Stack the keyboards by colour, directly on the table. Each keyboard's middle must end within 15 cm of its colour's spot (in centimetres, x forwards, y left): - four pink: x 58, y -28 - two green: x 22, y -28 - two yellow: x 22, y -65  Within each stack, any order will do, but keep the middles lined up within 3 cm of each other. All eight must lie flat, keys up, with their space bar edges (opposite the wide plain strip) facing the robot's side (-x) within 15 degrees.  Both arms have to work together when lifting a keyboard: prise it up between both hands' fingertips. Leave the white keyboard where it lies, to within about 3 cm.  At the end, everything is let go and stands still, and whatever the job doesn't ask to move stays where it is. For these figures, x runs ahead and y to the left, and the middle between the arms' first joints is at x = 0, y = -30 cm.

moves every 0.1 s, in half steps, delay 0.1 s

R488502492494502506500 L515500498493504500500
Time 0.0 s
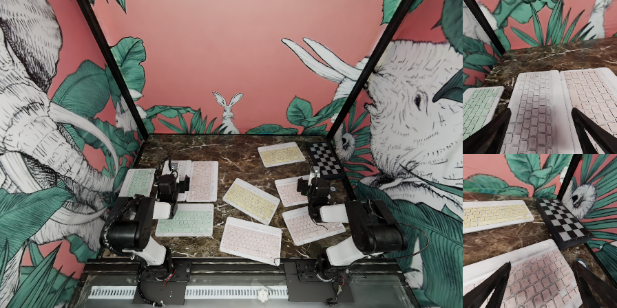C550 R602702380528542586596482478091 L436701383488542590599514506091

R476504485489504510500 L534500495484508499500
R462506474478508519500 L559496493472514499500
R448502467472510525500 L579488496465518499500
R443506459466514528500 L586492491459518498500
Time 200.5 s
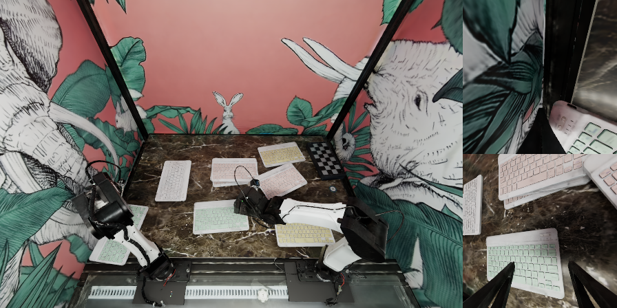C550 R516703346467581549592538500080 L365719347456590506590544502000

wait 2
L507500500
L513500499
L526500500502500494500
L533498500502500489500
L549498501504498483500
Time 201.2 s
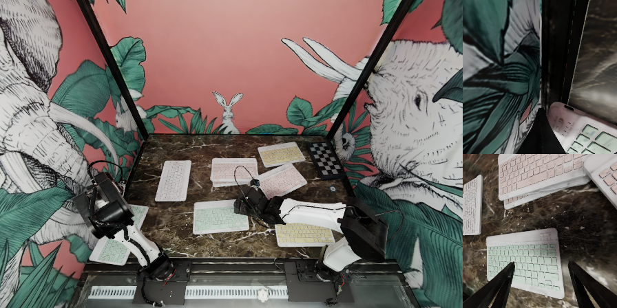C550 R516703346467581549592538500080 L366719347456590505590544501000

L564498500505498477500
L575498498506498473500
L579500496505498470500
L577502495505498470500
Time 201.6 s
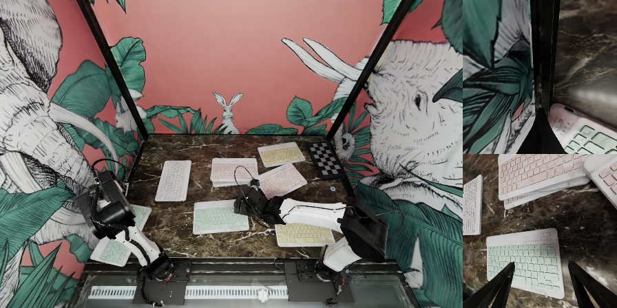C550 R516703346467581549592538500080 L371719348460591507592540501000

L573502494507498471500
L574502492506498473500
L581506495505500470500
L574504495504498474500
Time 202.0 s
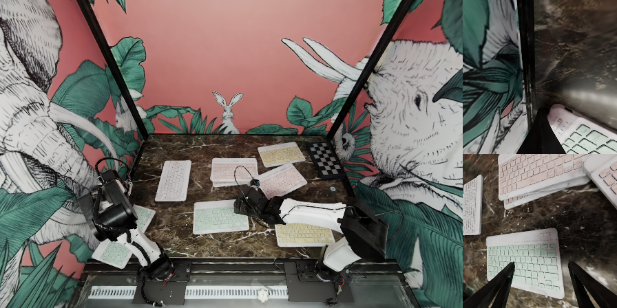C550 R516703346467581549592538500080 L377719349465593510594535502000

L568504494505498477500
L570504490504498479500
L571504489504498479500
L572504487502496478500
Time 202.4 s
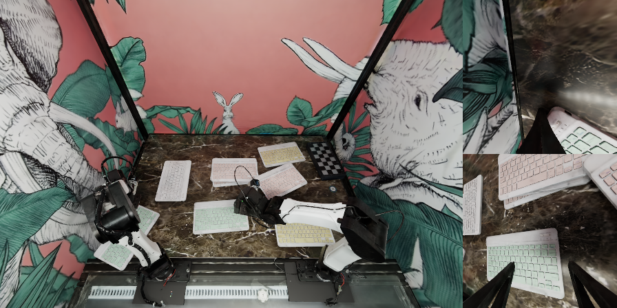C550 R516703346467581549592538500080 L384719351469594513595531502000

L570504483501496477500
L571506479501496477500
L573506475498496477500
L574506474498496477500
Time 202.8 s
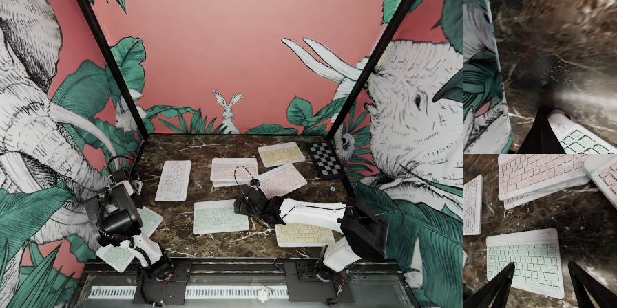C550 R516703346467581549592538500080 L391719351473595515596527502000

L572506472497496479500
R485498498500496500500 L572506470495496478500
R470496495502494501500 L571506467495496478500
R444494491504490500500 L570506464495496478500
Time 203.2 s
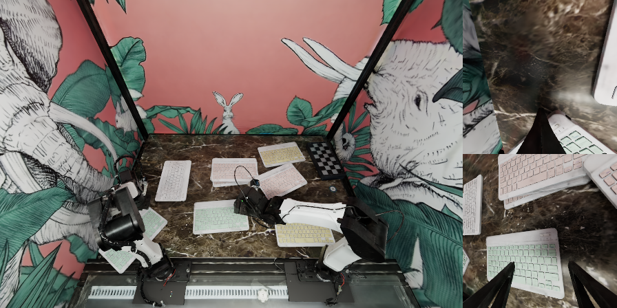C550 R516704346467581549592538500080 L398719350477596516597523502000

R423490487506486502500 L570506461495494478500
R413488485508484503500 L569506459492494479500
R412486489510484504500 L567506458491494477500
R414486493510486504500 L566506457490496479500
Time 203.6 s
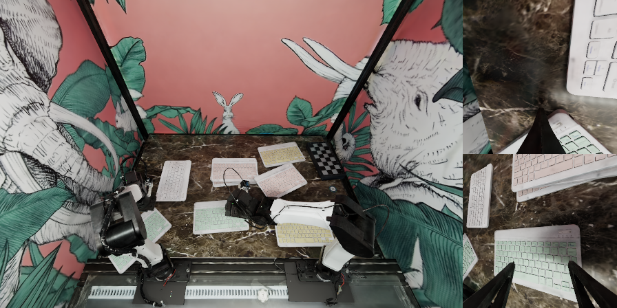C550 R505703343463580546592539507080 L405719349481597517598519502000

R413486492511486505500 L567506455490496479500
R411486491512484503500 L566506452491496480500
R409488490512482503500 L563506450490494482500
R409490490512482503500 L550504458491496485500
